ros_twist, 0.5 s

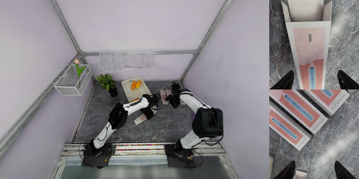R 358 -311 93, 21 -5 -98, -76 -64 -13, 72. L 259 -86 40, -10 -7 -99, -85 -51 12, 74. Camera -47 22 791, 64 1 -77, 1 -100 0

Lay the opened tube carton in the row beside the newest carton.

right_twist: {linear: {x: -0.028, y: 0.002, z: 0.004}, angular: {x: 0.03, y: 0.01, z: -0.20}}
right_gripper: {position: 0.072}
left_twist: {linear: {x: -0.015, y: 0.023, z: 0.111}, angular: {x: -0.23, y: -0.19, z: 0.02}}
left_gripper: {position: 0.076}
